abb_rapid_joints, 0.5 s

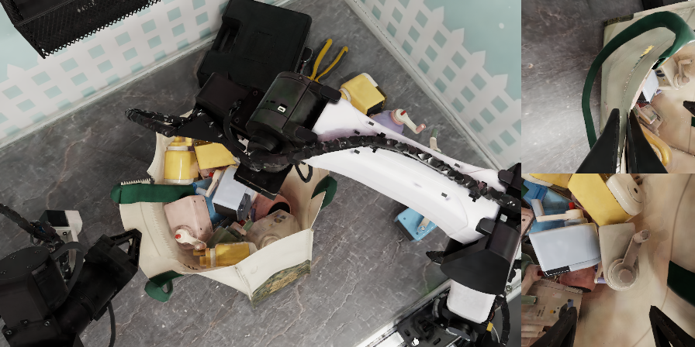R joints 28 113 113 -82 12 -3, 363 -146 196, 19 -11 -97, 48 -85 20, 68. L joints -20 87 62 -17 26 -42, 371 96 187, 48 -62 -62, -1 -71 71, 5. Camera 160 1 820, 29 -18 -94, -53 -85 0
T_ROB_R: MoveAbsJ [27.9,112.8,112.8,-82.4,12.0,-2.9], vmax, fine, tool0;
T_ROB_R: g_MoveTo 67.9;
T_ROB_L: MoveAbsJ [-20.4,87.1,61.6,-17.3,26.1,-41.7], vmax, fine, tool0;
T_ROB_L: g_MoveTo 4.7;

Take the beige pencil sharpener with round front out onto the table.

T_ROB_R: MoveAbsJ [27.7,114.0,113.2,-80.9,13.8,-2.8], vmax, fine, tool0;
T_ROB_R: g_MoveTo 67.2;
T_ROB_L: g_MoveTo 0.0;
